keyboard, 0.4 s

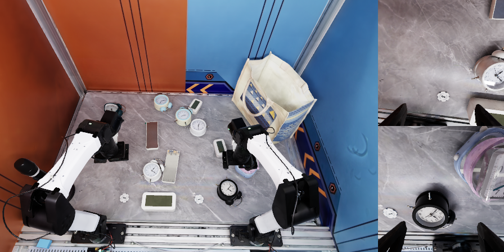R 219 836 377, 1 100 -2, 100 -1 0, 84. L -270 802 390, -2 100 10, 99 1 12, 78. Camera 964, 2 82 57, 100 -3 0

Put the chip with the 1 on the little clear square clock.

R> a90 f35 s61 q1 x12 L> x1
